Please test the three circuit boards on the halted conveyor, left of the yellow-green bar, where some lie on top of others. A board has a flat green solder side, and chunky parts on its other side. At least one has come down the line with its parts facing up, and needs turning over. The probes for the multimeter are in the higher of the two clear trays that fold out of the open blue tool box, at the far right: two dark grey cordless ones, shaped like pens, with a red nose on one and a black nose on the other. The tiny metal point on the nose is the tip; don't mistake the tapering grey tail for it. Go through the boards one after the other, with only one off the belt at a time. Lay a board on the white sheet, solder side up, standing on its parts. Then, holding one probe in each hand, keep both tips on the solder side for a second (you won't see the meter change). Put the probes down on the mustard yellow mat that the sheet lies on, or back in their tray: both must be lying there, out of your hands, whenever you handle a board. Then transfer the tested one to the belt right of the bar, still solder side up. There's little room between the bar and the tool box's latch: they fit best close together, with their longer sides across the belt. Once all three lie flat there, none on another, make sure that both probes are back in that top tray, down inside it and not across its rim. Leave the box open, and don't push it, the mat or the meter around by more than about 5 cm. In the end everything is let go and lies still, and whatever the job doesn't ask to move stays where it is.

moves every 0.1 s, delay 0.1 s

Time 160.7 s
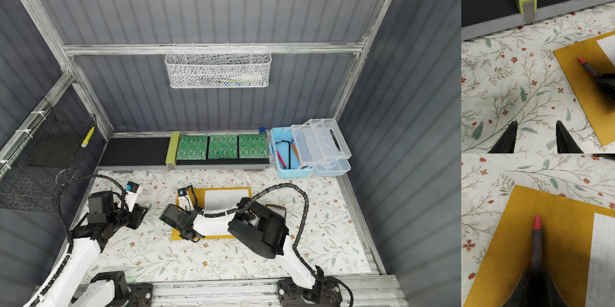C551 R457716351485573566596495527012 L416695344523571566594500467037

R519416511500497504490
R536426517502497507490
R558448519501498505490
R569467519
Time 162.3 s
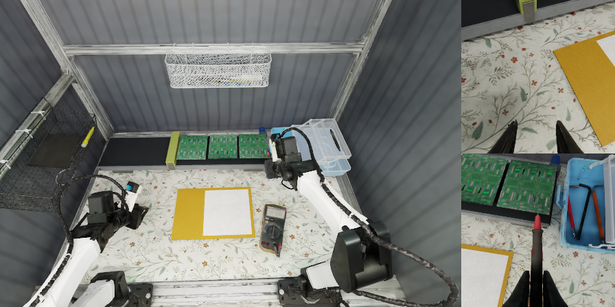C551 R543674378490575565599500515012 L416695344523571566594500467037

R561466530507495502490
R561475531505496501490
R563483530504497501490
R564485531504498501490
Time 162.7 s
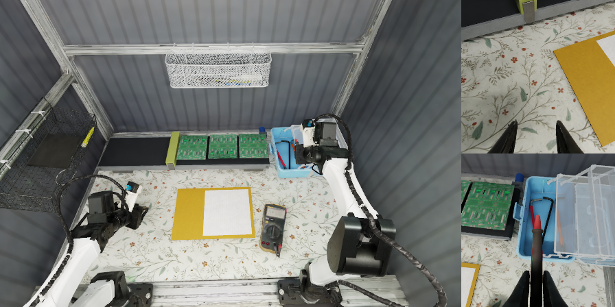C551 R569667387494573568600500509012 L416695344523571566594500467037

R564484533505499501490
R564484535505500500490
R547490541505500500490
R531496546504500500490
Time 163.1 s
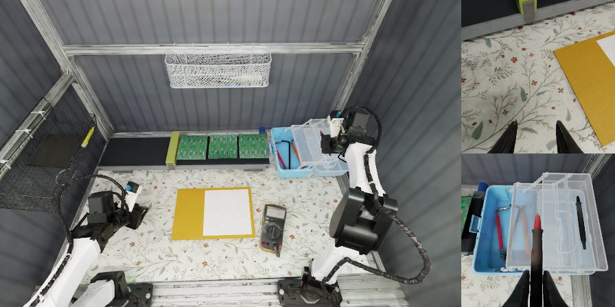C551 R595666398500573569600499501012 L416695344523571566594500467037

R509503542503498501490
R495505537503497502490
R489499523503497502490
R489490515504497501490
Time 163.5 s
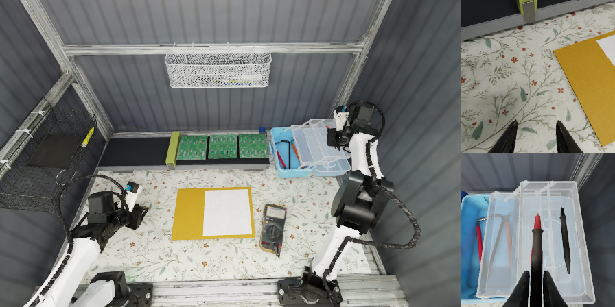C551 R602672409500574567600499500012 L416695344523571566594500467037

R492484509505498501490
R494483507505498500490
R494485507505498501490
R494485506505498501490
